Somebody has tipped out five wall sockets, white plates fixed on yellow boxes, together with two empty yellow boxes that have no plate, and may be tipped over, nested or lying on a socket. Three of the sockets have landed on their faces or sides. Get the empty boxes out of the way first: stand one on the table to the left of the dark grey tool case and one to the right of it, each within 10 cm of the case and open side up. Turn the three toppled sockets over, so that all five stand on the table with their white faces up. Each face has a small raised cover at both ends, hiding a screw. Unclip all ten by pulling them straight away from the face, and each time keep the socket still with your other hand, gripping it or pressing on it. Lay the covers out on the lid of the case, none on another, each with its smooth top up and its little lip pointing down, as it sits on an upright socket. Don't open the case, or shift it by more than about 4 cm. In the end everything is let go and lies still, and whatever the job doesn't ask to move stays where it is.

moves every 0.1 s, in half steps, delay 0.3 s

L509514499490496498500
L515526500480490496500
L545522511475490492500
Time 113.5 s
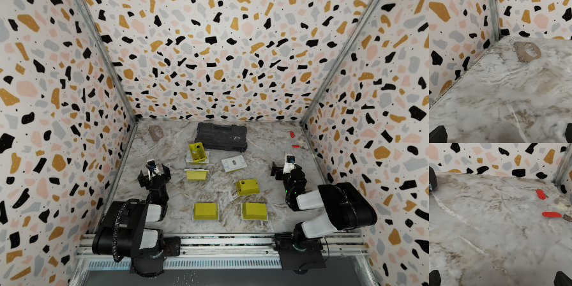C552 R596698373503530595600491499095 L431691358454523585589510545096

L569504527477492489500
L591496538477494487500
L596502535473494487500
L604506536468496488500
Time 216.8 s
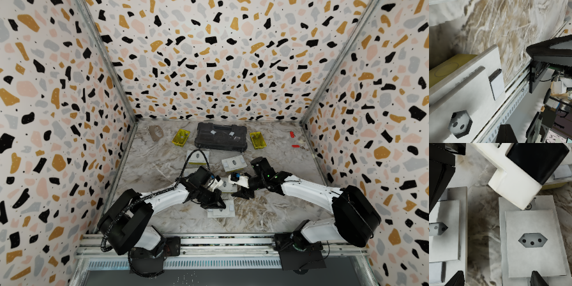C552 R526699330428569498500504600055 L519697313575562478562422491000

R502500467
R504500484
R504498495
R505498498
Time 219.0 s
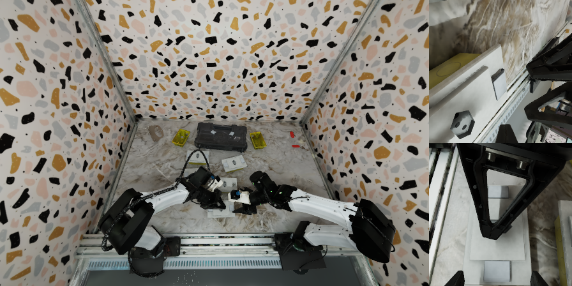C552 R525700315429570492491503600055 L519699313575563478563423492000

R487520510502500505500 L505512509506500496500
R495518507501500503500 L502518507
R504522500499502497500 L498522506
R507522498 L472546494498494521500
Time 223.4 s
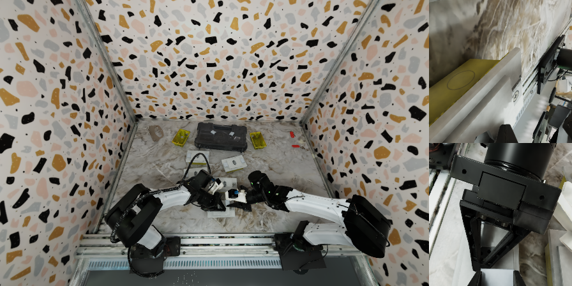C552 R519696317421561493488496599026 L520704313576562477561421488000

L358642440472478594500
L359642438472478594500
R517500500498496499500 L395602455479484571500
R533502502496494499500 L432562471486488546500
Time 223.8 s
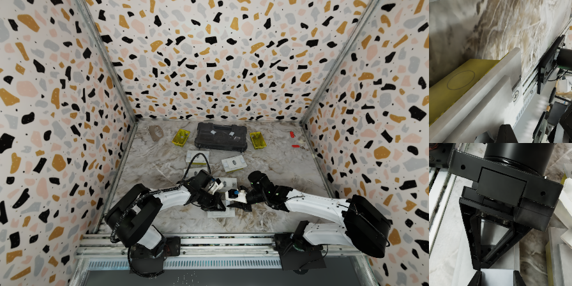C552 R519697317421561493488496599026 L520704313576562477561421488000

R535494526493500497500 L468528489491492524500
R526482544493504497500 L503492503496498499500
R502460582494514498500 L497476503496500500500
R484444616499522497500 L487460501
R478438638499528497500 L479452509516508502500
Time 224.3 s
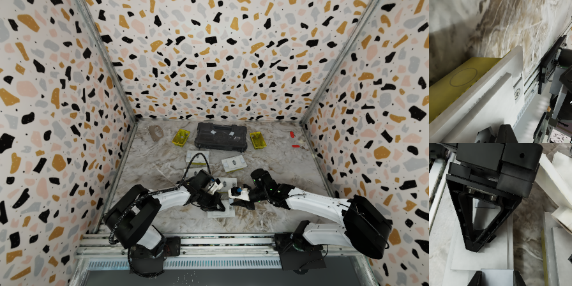C552 R524699320423564494491499600026 L519704312575562478562422488000

R482440645498530495500 L478444517539516498500
R490452651496532494500 L475448520567534494500
R498462654493532495500 L469456518586546493500
R508474654493534495500 L464468516597554493540
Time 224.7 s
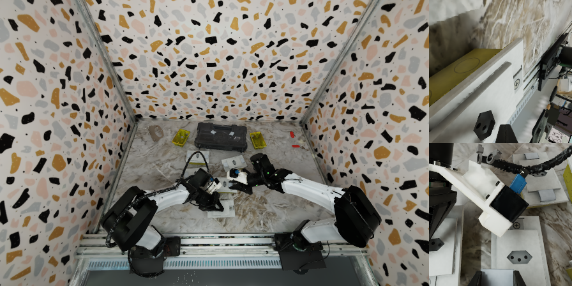C552 R522691339424565503503499600026 L517701312573564477563423487000

R515482654491534496500 L462476515604558493540
R526486654493534497500 L460488514605560496540
R532490654493534497500 L457498511603562500517
R543496652493536497500 L460502514603562502510
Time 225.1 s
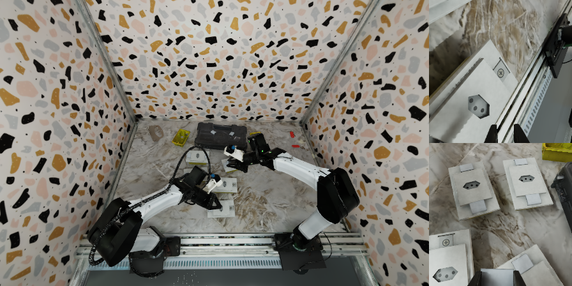C552 R521686365427567515519500598026 L513695312572567486552433447027

R549502648494536498500 L463504518602560503500
R560514644494534498500 L469508518591552503500
R567522640494534498500 L475510520581544502500
R569528630494532498500 L485506511556530500500
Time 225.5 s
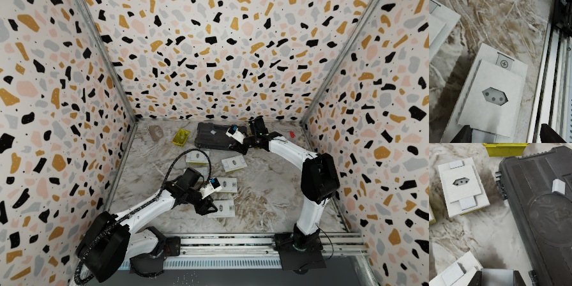C552 R526686391432569526536501593026 L506695312571570497529466411056

R567532619496530500500 L493500502533522498500
R555526595497524501500 L499492504521512495500
R542518579501518503500 L502488507515506495500
R522524554506512502500 L502488507510502495500
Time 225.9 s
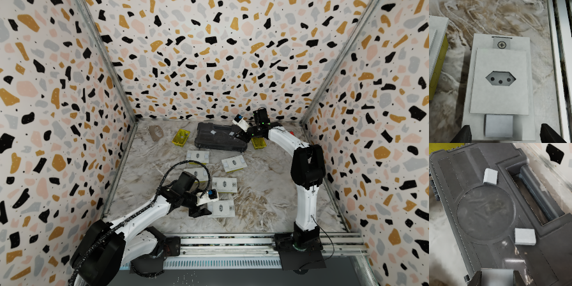C552 R537691414439570536552502585026 L502699311570571503509495400056

R506532539509506504500 L503486510509500495500
R500536522507504503500 L503486510508498497500
R499542513503502503500 L503486510506498496500
R495524507 L503488510506498496500
